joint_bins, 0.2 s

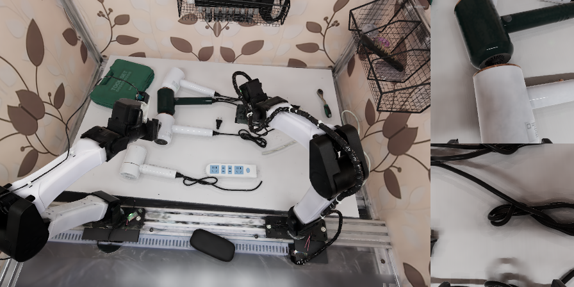R joints 28 97 66 -30 11 30, 378 -140 98, 51 7 -86, -5 -99 -10, 66. L joints -22 62 38 -21 -6 -9, 301 205 141, 69 -17 -71, -19 -98 5, 56. Camera -131 -35 833, 47 2 -88, 5 -100 1

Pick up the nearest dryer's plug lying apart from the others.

144 173 199 84 123 144 153 97 142 153 101 131 119 130
